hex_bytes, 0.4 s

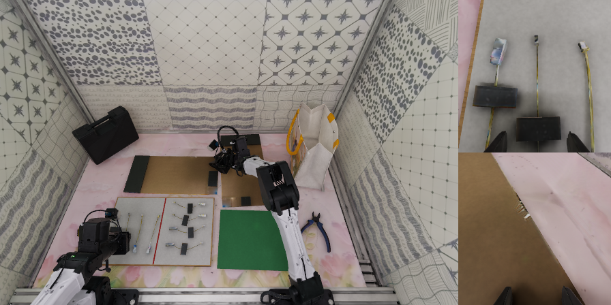R -68 882 670, -74 54 40, 46 -2 89, 42. L -382 858 310, -3 81 59, 100 0 5, 50. Camera 896, 0 77 63, 100 0 0

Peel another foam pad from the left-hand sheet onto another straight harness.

7FE8047FE8008008009019EC9316CE7F18237FF78C
